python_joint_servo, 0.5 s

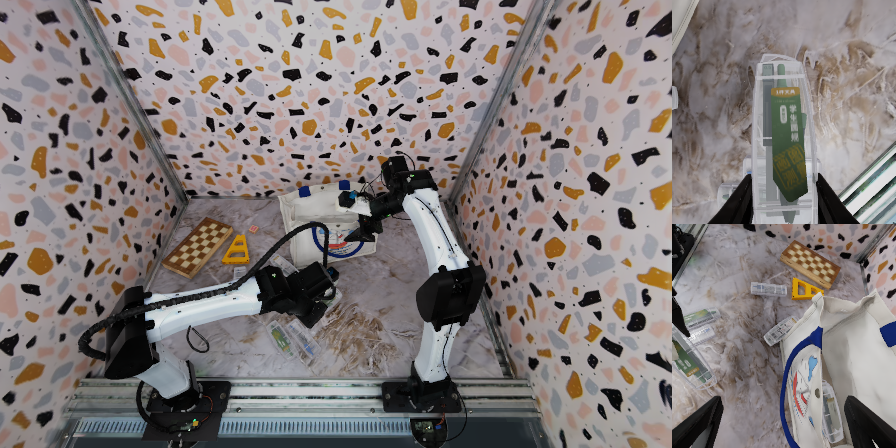R joints 12 109 118 -81 -47 -81, 361 -104 295, 7 76 -65, 97 10 21, 88. L joints -63 93 74 -50 -7 -18, 185 -21 141, 27 -28 -92, -69 -72 1, 41. Camera -148 -63 884, 65 -1 -76, 0 -100 2
right.servo_j([0.202, 1.894, 2.058, -1.414, -0.819, -1.412])
right.gripper.move(0.088)
left.servo_j([-1.106, 1.619, 1.300, -0.875, -0.114, -0.315])
left.gripper.move(0.041)

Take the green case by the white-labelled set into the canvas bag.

right.servo_j([0.220, 1.925, 1.708, -1.515, -1.046, -1.776])
left.servo_j([-0.733, 1.427, 1.330, -0.830, 0.280, 0.411])
left.gripper.move(0.034)
